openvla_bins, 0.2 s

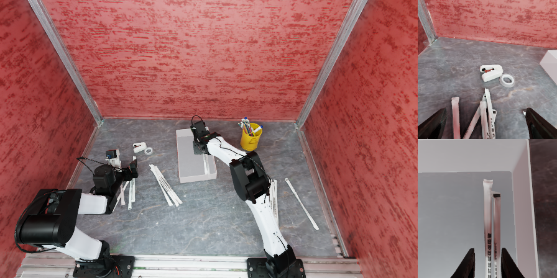R -27 44 1064, -8 11 99, 99 -11 9, 27. L -369 104 938, -1 -51 86, 100 -6 -3, 90. Camera 894, 1 -63 -78

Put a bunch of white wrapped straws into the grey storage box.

128 108 103 127 128 128 79 128 128 128 128 128 128 255
